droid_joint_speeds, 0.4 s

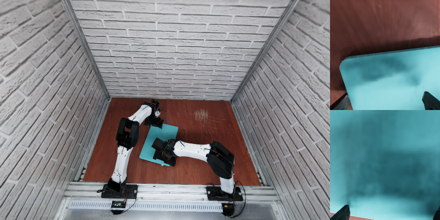R joints 62 114 78 -44 -3 77, 180 57 24, 3 18 -98, -26 -95 -18, 92. L joints -19 133 111 -65 10 -4, 431 124 32, -1 -19 -98, -27 -94 18, 92. Camera -99 65 918, 62 -1 -79, 2 -100 3

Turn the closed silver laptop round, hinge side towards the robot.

[-0.02, -0.18, -0.27, 0.09, -0.05, -0.17, 0.00, 0.11, 0.00, 0.01, -0.05, 0.01, -0.01, 0.00]
